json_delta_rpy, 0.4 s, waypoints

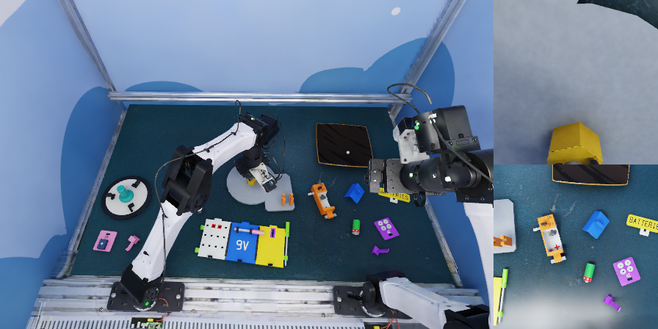R 201 -279 332, 49 0 -87, -1 -100 -1, 93. L 381 22 44, 0 0 -100, -55 83 0, 12. Camera -123 27 847, 57 2 -82, 2 -100 0

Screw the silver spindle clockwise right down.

{"right": {"position": {"x": 0.0, "y": -0.1, "z": 0.1}, "rotation": {"roll": 0.0, "pitch": -0.1, "yaw": 0.0}}, "left": {"position": {"x": 1.7, "y": -1.1, "z": 4.0}, "rotation": {"roll": 0.1, "pitch": -1.0, "yaw": -2.0}, "grip": 0.11}}
